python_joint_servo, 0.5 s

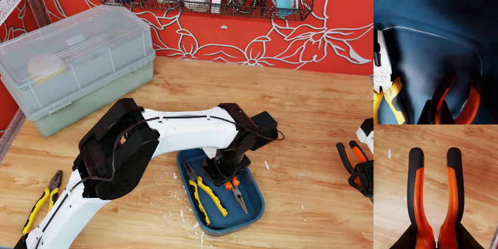R joints -17 70 52 -53 -14 -34, 260 -346 138, 39 12 -91, 32 -95 1, 46. L joints -53 132 106 -61 -8 -94, 287 -44 27, 13 6 -99, 65 -76 4, 13. Camera -109 1 724, 62 7 -78, 13 -99 1
right.servo_j([-0.305, 1.213, 0.913, -0.926, -0.244, -0.600])
right.gripper.move(0.046)
left.servo_j([-0.932, 2.303, 1.842, -1.063, -0.132, -1.635])
left.gripper.move(0.013)

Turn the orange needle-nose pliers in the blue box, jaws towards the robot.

right.gripper.move(0.002)
left.servo_j([-0.940, 2.311, 1.823, -1.060, -0.179, -1.653])
left.gripper.move(0.000)
